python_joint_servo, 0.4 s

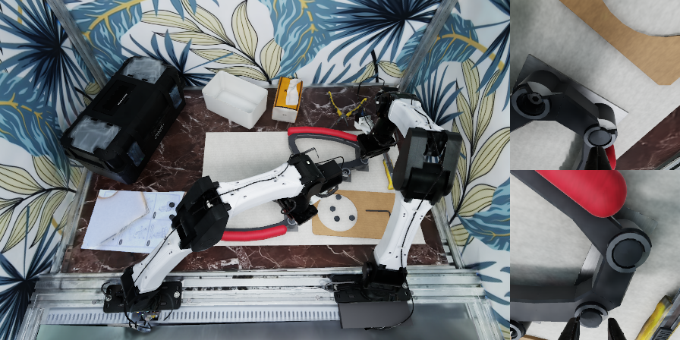R joints -10 120 94 -64 -2 -25, 396 -372 58, 0 2 -100, 26 -97 -2, 23. L joints -66 135 120 -75 -1 -7, 196 -112 64, -1 1 -100, -85 -53 1, 0. Camera -114 6 887, 49 -1 -87, -4 -100 -1
right.servo_j([-0.177, 2.094, 1.648, -1.111, -0.029, -0.442])
right.gripper.move(0.023)
left.servo_j([-1.152, 2.363, 2.103, -1.311, -0.009, -0.123])
left.gripper.move(0.000)

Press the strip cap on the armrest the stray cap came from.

right.servo_j([-0.168, 2.093, 1.660, -1.129, -0.001, -0.424])
left.servo_j([-1.171, 2.381, 2.228, -1.260, -0.030, -0.145])
